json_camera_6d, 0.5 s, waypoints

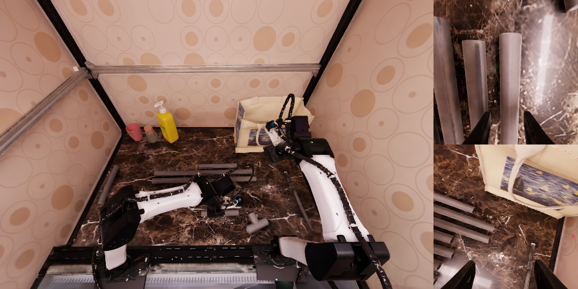R 235 26 667, -7 6 100, 92 -37 9, 65. L 12 292 719, 22 59 77, 3 79 -61, 37. Camera 795, 1 -64 -77
{"right": {"position": [0.235, 0.026, 0.667], "rotation": [-0.378, -0.925, 0.030, 0.923, -0.374, 0.090], "gripper": 0.065}, "left": {"position": [0.012, 0.292, 0.719], "rotation": [0.974, -0.160, -0.160, 0.029, 0.790, -0.612], "gripper": 0.037}}

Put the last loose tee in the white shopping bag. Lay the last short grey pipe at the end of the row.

{"right": {"position": [0.217, 0.108, 0.680], "rotation": [-0.361, -0.921, 0.148, 0.930, -0.343, 0.131], "gripper": 0.066}, "left": {"position": [-0.053, 0.261, 0.703], "rotation": [0.962, -0.250, -0.110, 0.140, 0.798, -0.586], "gripper": 0.042}}
